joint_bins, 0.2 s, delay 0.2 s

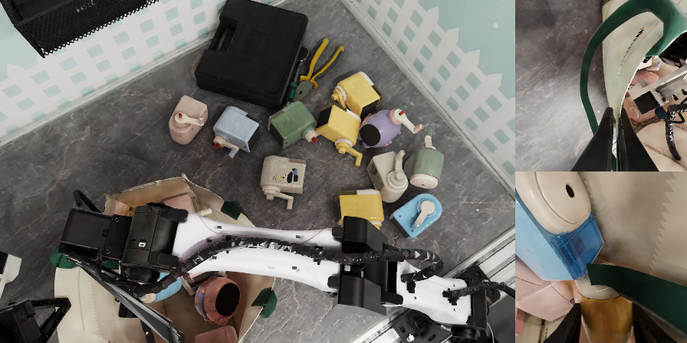R joints 49 140 134 -61 13 -98, 391 99 116, 41 14 -90, 50 79 35, 47. L joints 4 94 81 -68 41 18, 331 226 194, 18 -62 -76, -31 -77 56, 3. Camera 160 1 820, 29 -18 -94, -53 -85 0

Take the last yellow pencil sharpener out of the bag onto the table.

128 129 130 127 128 128 111 128 129 129 127 128 128 0
